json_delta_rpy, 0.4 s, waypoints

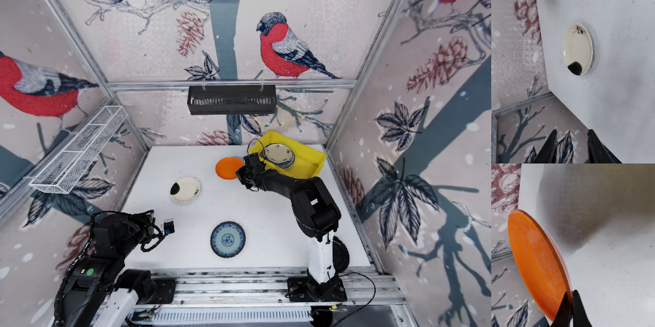R 456 -24 87, 52 49 -70, -51 -48 -72, 4. L 218 297 175, 82 0 -57, -57 1 -82, 30. Camera -52 -56 795, 64 0 -77, -1 -100 -1

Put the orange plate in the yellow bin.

{"right": {"position": {"x": 45.7, "y": -96.5, "z": 61.7}, "rotation": {"roll": -1.0, "pitch": 0.6, "yaw": -5.1}, "grip": 0.00}, "left": {"position": {"x": 0.2, "y": 0.1, "z": 0.3}, "rotation": {"roll": 0.0, "pitch": -0.1, "yaw": 0.1}, "grip": 0.33}}
